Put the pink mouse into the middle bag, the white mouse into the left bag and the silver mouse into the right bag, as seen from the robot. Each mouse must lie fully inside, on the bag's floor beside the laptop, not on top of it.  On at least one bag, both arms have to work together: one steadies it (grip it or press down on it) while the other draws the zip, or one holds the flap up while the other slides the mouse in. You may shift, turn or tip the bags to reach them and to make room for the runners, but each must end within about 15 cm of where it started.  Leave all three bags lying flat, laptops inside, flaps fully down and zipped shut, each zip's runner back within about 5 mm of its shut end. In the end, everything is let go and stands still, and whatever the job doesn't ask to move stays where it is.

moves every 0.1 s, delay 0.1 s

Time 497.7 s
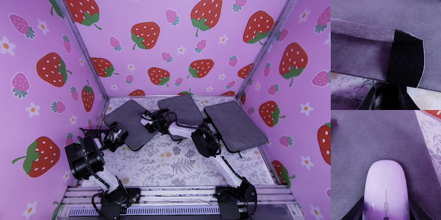C550 R463711396442563551566499575058 L419716366541570558582499443033

R502514496497499498500 L499504503
R502514496497499498500 L498503502
R502514496497499498500 L498503502
R502514496497499498500 L498503502
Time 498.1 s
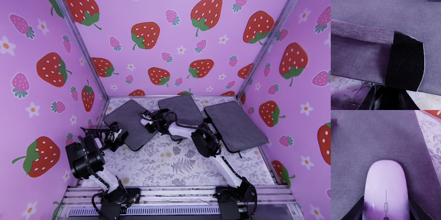C550 R463711396442563551566499575058 L419716366541571558583498444033

R502514496497499498500 L498503502
R502514496497499498500 L499502502
R502514496497499498500 L499501502
R502514496497499498500
R502514496497499498500
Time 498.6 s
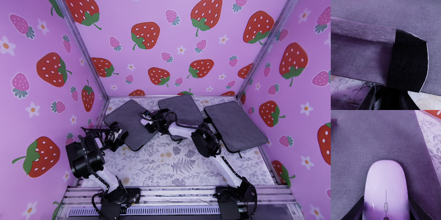C550 R463711396442563551566499575058 L418717367540572557583499444033

R502514496497499498500
R502514496497499498500
R502514496497499498500
R502514496497499498500
R502514496497499498500 L496499504500500500496
R502514496497499498500 L493499507499500500500
R502514496497499498500 L490498510499500501495
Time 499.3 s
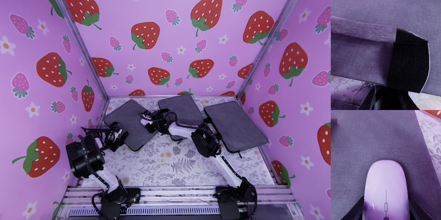C550 R463711396442563551566499575058 L418718367540572557583498444030

R502514496497499498500 L488496512499501501500
R502514496498499498500 L487495512499501502495
R502514496497499498500 L484494515501501503500
R502514496497499498500 L482493517501500505500
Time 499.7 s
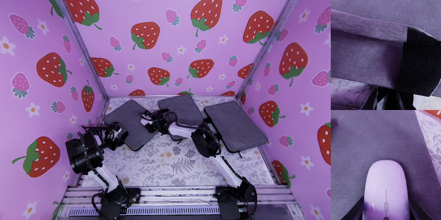C550 R463711396442563551566499575058 L417718369542574553582493444025

R502514496497499498500 L480493517501500506500
R502514495497499498500 L478493518501499507500
R502514496497499497500 L476493518501499507500
R502514495497499497500 L475493518501499508500
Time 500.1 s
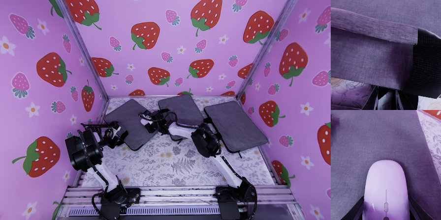C550 R463711396442563551566499575058 L415718371542576550582492444025

R502514496497499497500 L474493518500499509500
R502514496497499498500 L474494518500498509500
R502514496497499498500 L473494517500498509500
R502514496497499498500 L472494517500498509500
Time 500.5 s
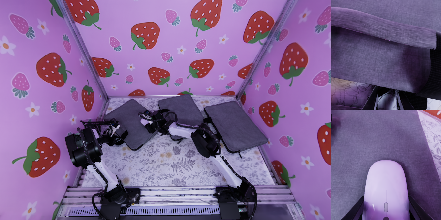C550 R463711396442563551566500575058 L412718374541578547582491444025

R502514496497499497500 L472494517500498509500
R502514496497499497500 L471494517500497510500
R502514496497499497500 L470494517500497510500
R502514496497499498500 L470494517500497510500
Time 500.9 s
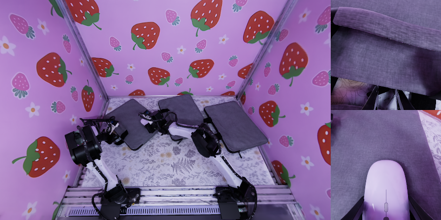C550 R463711396442563551566500575058 L409718377539581544583490445025

R502514496497499498500 L469494518501497510500
R502514496497499497500 L470494517501497510500
R502514496497499497500 L471494515501497510500
R502514496497499497500 L473494514501497509500
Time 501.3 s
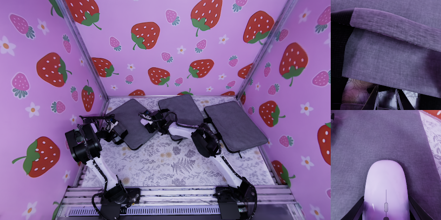C550 R463711396442563551566500575058 L406718379537583542583491445025

R502514496497499497500 L473494514501497509500
R502514496497499497500 L473494514501497509500
R502514496497499497500 L473494514501497509500
R502514496497499497500 L475495512501497508500
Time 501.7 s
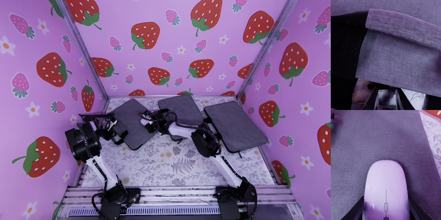C550 R463711396442563551566500575058 L404718381535585540584491446025

R502514496497499497500 L478495510502497508500
R502514496497499497500 L480495508502498507500
R502514496497499498500 L481495507503498506500
R502514496497499497500 L481495507503498506500
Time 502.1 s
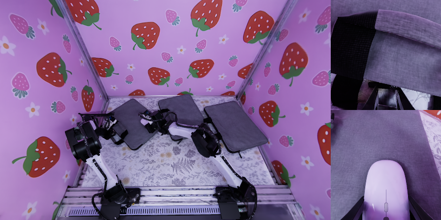C550 R463711396442563551566500575058 L403718382534586540584492446025

R502514496497499497500 L482495507503498506500
R502514496497499497500 L484495507503498506500
R502514496497499497500 L486495505502498505500
R502514496498499497500 L488496504502498504500
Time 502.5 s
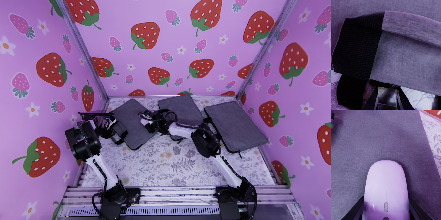C550 R463711396442563551566500575058 L401718383531586540584495447025

R502514496497499497500 L491496503502499503500
R502514496497499498500 L494497501
R502514496497499497500 L497498499
R502514496497499497500 L499499498
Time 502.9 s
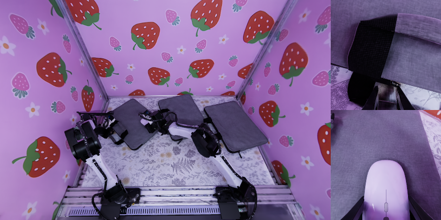C550 R463711396442563551566500575058 L398717385528586543585498447025

R502514496497499497500 L501499497
R502514496498499498500 L502500497
R502514496498499497500 L502500497
R502514496497499497500 L502500497
R502514496497499497500 L502500497
R502514496497499497500 L502500497
R502514496497499497500 L502500497
R502514496497499497500 L502500497
R502514496497499497500 L502500497
R502514496497499497500 L502500497
R502514496497499497500 L502500498
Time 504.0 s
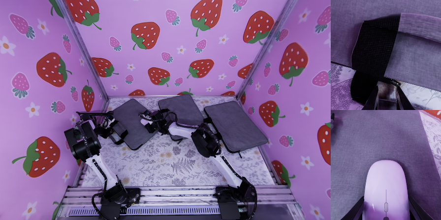C550 R463711396442563551566500575058 L398717384528586543585499447024

R502514496497499497500 L502500498
R502514496497499497500 L503499499
R502514496497499497500 L505495497501500498500
R502514496497499497500 L508490496503500497500
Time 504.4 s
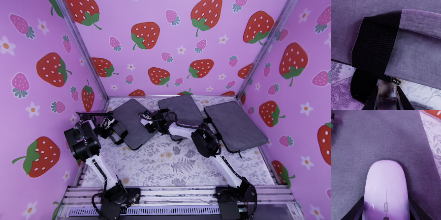C550 R463711396442563551566500575058 L397717384527587542585499448024

R502514496497499497500 L507481494503500496509
R502514496497499497500 L506476491503501496509
R502514496497499497500 L509484492501502495506
R502514496497499497500 L513494494499503494500
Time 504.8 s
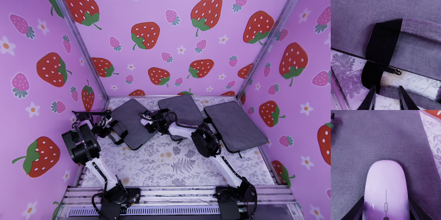C550 R463711396442563551566500575058 L395710382523586546587503450033

R503514496497499497500 L515501497499503493500
R502514496497499497500 L515503499499503493500
R502514496497499497500 L514502501500503494500
R502514496497499497500 L514502501500503494500
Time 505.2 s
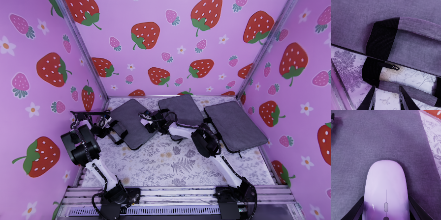C550 R463711396442563551566500575058 L395710381525586545586502450033

R502514496497499497500 L512502502500503495500
R502514496497499497500 L509502501500502496500
R502514496497499497500 L507503501500501497500
R502514496498499497500 L505504501
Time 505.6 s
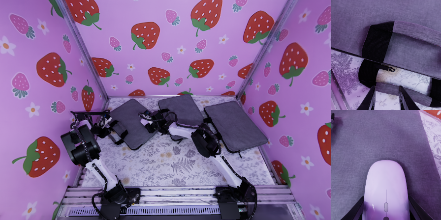C550 R463711396442563551566500575058 L397709381528584546586499449033

R502514496497499497500 L503504500
R502514496497499497500 L502504500
R502514496497499497500 L501505499
R502514496497499497500 L500504499
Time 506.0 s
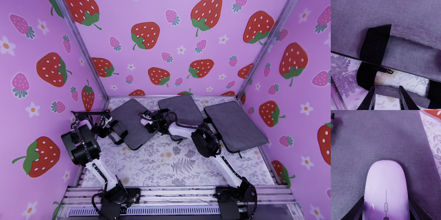C550 R463711396442563551566500575058 L398709382529584545585498448033

R502514496497499497500 L500503499
R502514496497499497500
R502514496497499497500
R502514496497499497500
R502514496498499497500 L502504502500503500500
R502514496497499497500 L506507505501506500500
R502514496497499497500 L506511506501506500500
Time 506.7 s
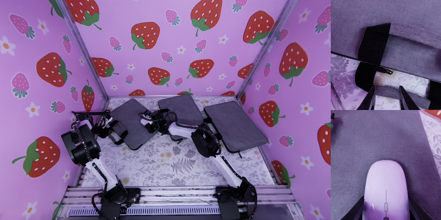C550 R463711396442563551566500575058 L399711381530585544585497447033

R502514496497499497500 L504510507502505500500
R502514496497499497500 L501507507503503501500
R502514496497499497500 L499503506503502501500
R502514496497499497500 L500503505503501501500
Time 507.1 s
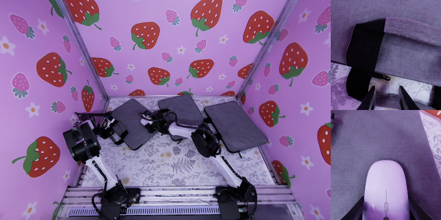C550 R463711396442563551566500575058 L400715383532584543583497445033

R502514496497499497500 L501505503
R502514496497499497500 L502505502
R502514496497499497500 L502506501
R502514496497499497500 L502506500
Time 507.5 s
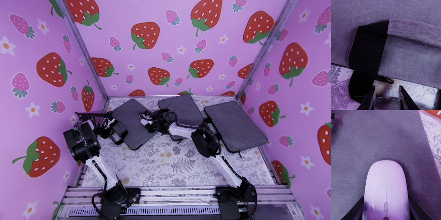C550 R463711396442563551566500575058 L399716384531584544583499444033

R502514496497499497500 L503505501
R502514496497499497500 L504505501
R502514496497499497500 L504503501
R502514496497499497500 L503503500
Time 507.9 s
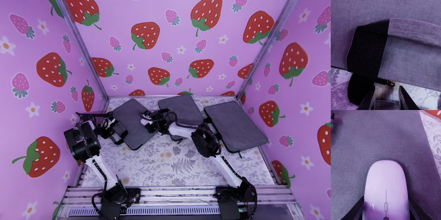C550 R463711396442563551566500575058 L400717384531584545583499444033

R502514496497499497500 L502502499
R502514496497499497500 L502502499
R502514496497499497500 L502502499
R502514496497499497500 L502502499
R502514496497499497500 L502502499
R502514496497499497500 L502502499
R502514496498499497500
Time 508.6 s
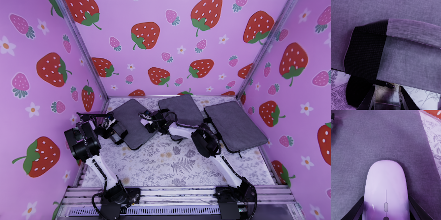C550 R463711396442563551566500575058 L400717384532584544583499444033

R502514496497499497500
R502514496497499497500
R502514496497499497500
R502514496497499497500
R502514496497499497500 L497499502499500500494
R502514496497499497500 L495500504499500500494
R502514496498499497500 L493499506
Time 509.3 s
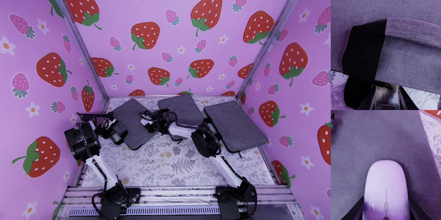C550 R463711396442563551566500575058 L400718384532584544583497444028

R502514496497499497500 L491496508
R502514496497499497500 L489493508500499502500
R502514496497499497500 L488494507
R502514496497499497500 L490495505
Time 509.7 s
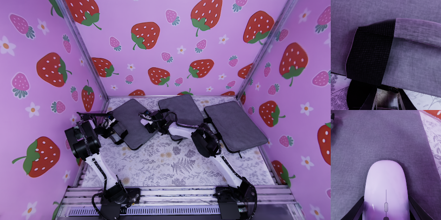C550 R463711396442563551566500575058 L399718387532584544583498444028

R502514496497499497500 L492496502
R502514496497499497500 L493496501
R502514496498499497500 L493496501
R502514496497499497500 L493496501
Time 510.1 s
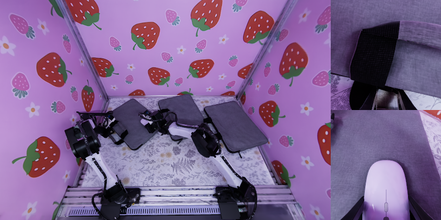C550 R463711396442563551566500575058 L399718387533584543583497444028

R502514496497499497500 L493496502
R502514496498499497500 L494496501
R502514496497499497500 L495497501
R502514496497499497500 L495498502
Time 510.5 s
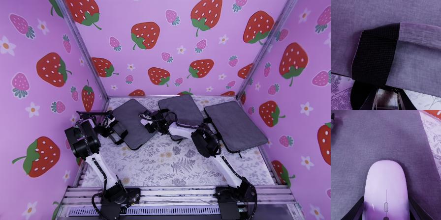C550 R463711396442563551566500575058 L399717387533584543583496444028

R502514496498499497500 L495498502
R502514496498499497500 L495499502
R502514496497499497500 L495499502
R502514496497499497500 L495499502
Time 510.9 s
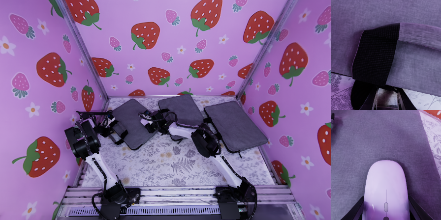C550 R463711396442563551566500575058 L399717387533584542583496444028

R502514496497499497500 L496499502
R502514496497499497500 L496499502
R502514496498499498500 L496499502
R502514496498499497500 L496499502
R502514496497499497500 L496499502
R502514496497499497500 L497499501
R502514496497499497500 L497499501
R502514496497499497500 L498500501
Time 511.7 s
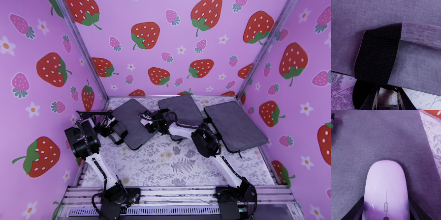C550 R463711396442563551566500575058 L398717387532585543583497444028

R503514496498499497500
R502514496497499497500
R502514496497499497500
R502514496498499497500
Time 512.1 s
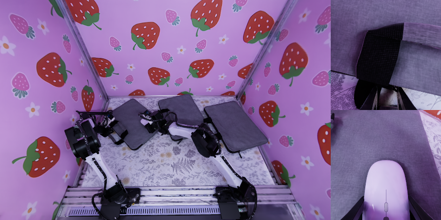C550 R463711396442563551566500575058 L398717387531585543583498444028

R502514496497499497500
R502514496497499497500
R502514496497499497500 L503495497
R502514496497499497500 L505491496
R502514496497499497500 L503482492500500499506
R502514496497499497500 L501472489500500499506
R502514496497499497500 L502473490
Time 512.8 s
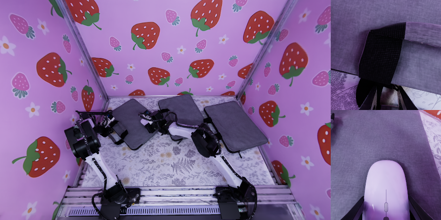C550 R463711396442563551566500575058 L396716387530585544583499445033

R502514496497499497500 L507478492
R502514496497499497500 L512486494499502497500
R502514496497499497500 L516493492497503496500
R502514496497499497500 L517494492497503495500
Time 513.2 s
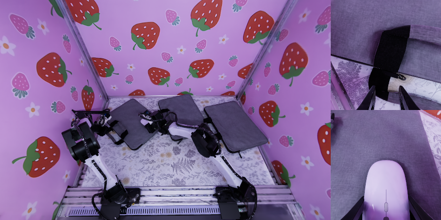C550 R463711396442563551566500575058 L393712387527584546584503446033

R502514496497499497500 L517494492497502495500
R502514496497499497500 L515494494498502496500
R502514496497499497500 L511494496499501496500
R503514496497499497500 L510497498499501497500
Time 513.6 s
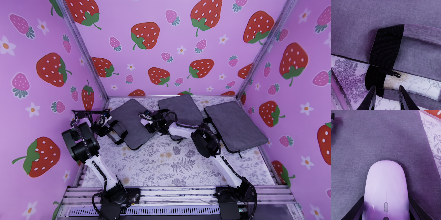C550 R463711396442563551566500575058 L395710385528585544584501445033

R502514496497499497500 L509501499499501497500
R502514496497499497500 L506502500
R502514496497499497500 L503501500
R502514496497499497500
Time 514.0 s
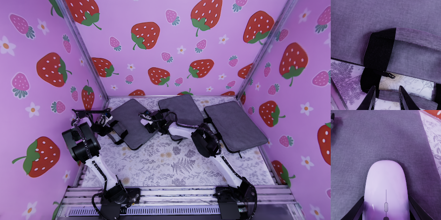C550 R463711396442563551566500575058 L397710385531585543583498444033

R502514496497499497500
R502514496497499497500 L500502499
R503514496497499497500 L500502499
R502514496497499497500 L499502499
R502514496497499497500 L499502500
R502514496497499497500
R502514496497499497500
R503514496497499497500
R502514496497499497500
R502507496497499497500 L504487500501501499500
R502500496497499497500 L510473500502501498500
R502493496498499497500 L514459500504502498500
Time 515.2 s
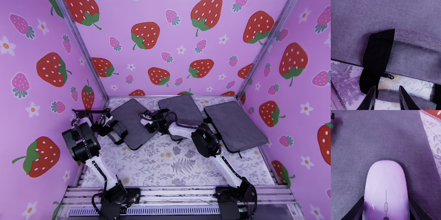C550 R463711396442564551566500575058 L398709384532585543583497444033

R502493496498499498500 L512461502504502499500
R502482497 L509469505505494500500
R502471497 L507481506504485499500
R501461497 L507489504503478499500
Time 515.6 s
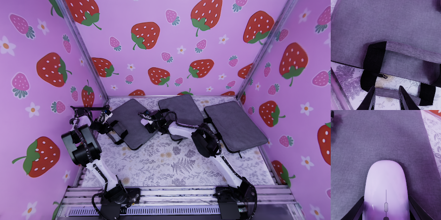C550 R464711395443566549565500576058 L401700384532582547585498447033

R500451499 L504491506504475500500
R497440502502500503500 L498491510505472502500
R495430504504500505500 L495491512505471503500
R499428500506500507500 L493491513506470504500
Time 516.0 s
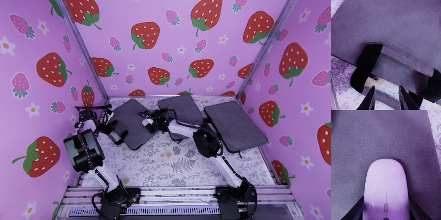C550 R467710392450575543565500576058 L406700383523581554595495468033

R504428496508501510500 L493490513506469504500
R500429500511501512500 L490490512505476504500
R491429509513501514500 L487490511505484504500
R482430518514502517500 L485490510504490505500
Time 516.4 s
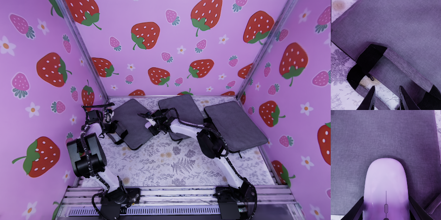C550 R472710386455580539565500576058 L407700385511580559599495489033

R480430521515502517500 L488492507503494505500
R480430521515502517500 L490493505503495505500
R480430521515502517500 L491493505503497505500
R480430520515501517500 L493494504503498504500
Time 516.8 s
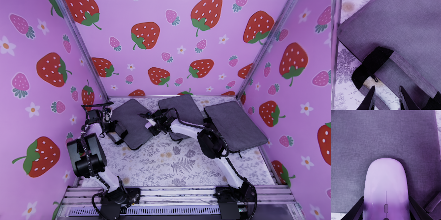C550 R472709386454580539565500576058 L405699386507579560600497493033

R480432520514501517500 L496495503502499503500
R491440509513502516500 L501497502502492502500
R503456497511503513500 L505499502502484500500
R517478484508503509500 L510501503502478500505
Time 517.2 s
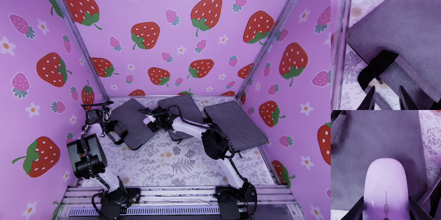C550 R472693386447572545565500576058 L405698386500578562600500499033

R522496479505503506500 L511501505503475500505
R522503479504504505500 L509501505504472501508
R522502480505504505500 L508502504504470501506
R521497481505504505500 L506501503504469502508
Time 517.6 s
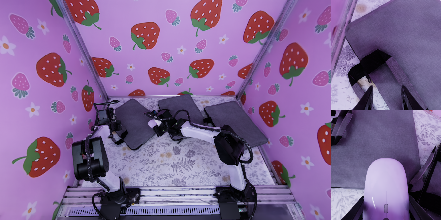C550 R482694376449572546567500574058 L412699388487577562598501520043

R519493483506504506500 L504501502504470502505
R512492491506504506500 L499502500503475502500
R509495494505503506500 L496505499502478501505
R508499496505503505500 L496507499501481501505
